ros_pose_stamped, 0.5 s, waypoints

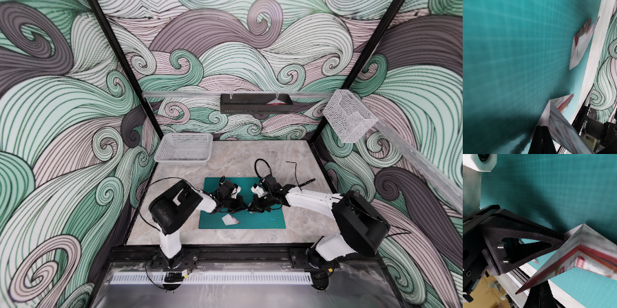R 200 -36 54, -10 65 -76, -2 -76 -65, 0. L 226 -23 17, 3 -80 -60, 1 -60 80, 0. Camera -58 59 800, 65 0 -76, 0 -100 0
right_pose: {position: {x: 0.2000, y: -0.0363, z: 0.0545}, orientation: {x: -0.937, y: -0.007, z: 0.049, w: 0.346}}
right_gripper: {position: 0.0000}
left_pose: {position: {x: 0.2255, y: -0.0225, z: 0.0165}, orientation: {x: 0.896, y: 0.010, z: 0.010, w: 0.445}}
left_gripper: {position: 0.0000}

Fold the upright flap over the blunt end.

right_pose: {position: {x: 0.2184, y: -0.0747, z: 0.0170}, orientation: {x: -0.942, y: -0.005, z: 0.010, w: 0.337}}
left_pose: {position: {x: 0.2219, y: -0.0181, z: 0.0099}, orientation: {x: 0.901, y: 0.015, z: 0.000, w: 0.433}}
